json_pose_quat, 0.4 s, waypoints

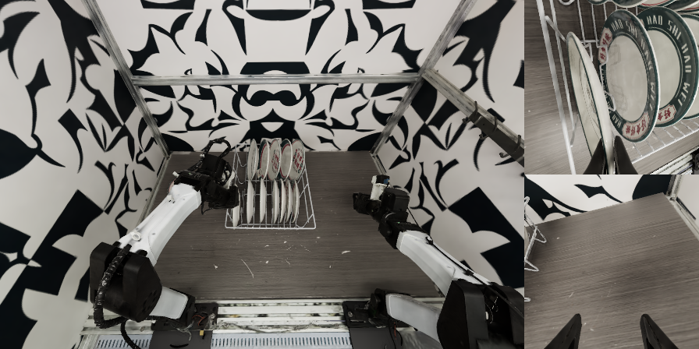R 366 -332 139, 83 -2 -56, -13 -98 -16, 52. L 326 155 168, 27 -39 -88, -13 -92 37, 5. Camera -53 68 803, 63 -1 -78, -1 -100 1
{"right": {"position": [0.366, -0.332, 0.139], "rotation": [0.042, -0.878, 0.098, -0.467], "gripper": 0.052}, "left": {"position": [0.326, 0.155, 0.168], "rotation": [0.195, 0.969, -0.037, 0.147], "gripper": 0.005}}

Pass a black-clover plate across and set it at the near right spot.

{"right": {"position": [0.302, -0.308, 0.213], "rotation": [0.277, -0.884, 0.189, -0.325], "gripper": 0.042}, "left": {"position": [0.333, 0.150, 0.287], "rotation": [0.193, 0.963, -0.075, 0.170], "gripper": 0.000}}
